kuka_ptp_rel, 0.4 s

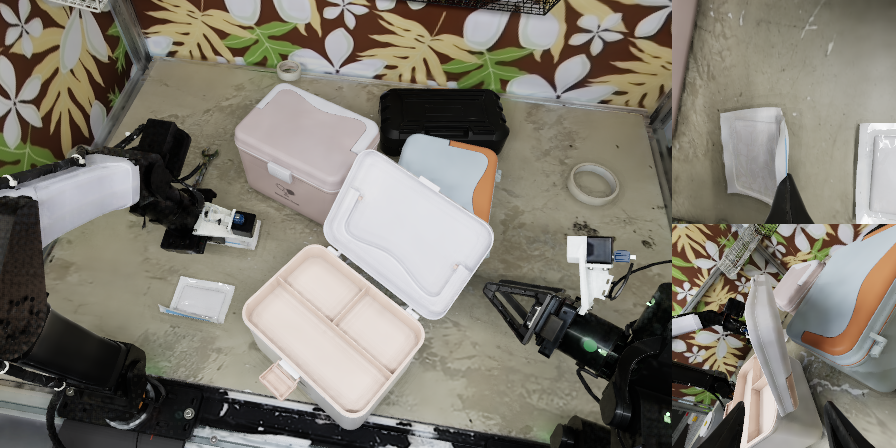R joints -12 22 17 -23 -66 24, 177 -178 195, 52 83 -20, 48 -48 -74, 63. L joints -1 84 45 -38 19 90, 269 246 52, 17 -32 -93, -98 3 -20, 1. Camera -104 -12 755, 52 8 -85, 16 -99 0

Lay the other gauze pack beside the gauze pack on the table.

R: GRIP(63.9)
L: PTP_REL {A1 0.03, A2 0.07, A3 0.40, A4 -0.12, A5 -0.17, A6 0.11}
L: GRIP(0.0)
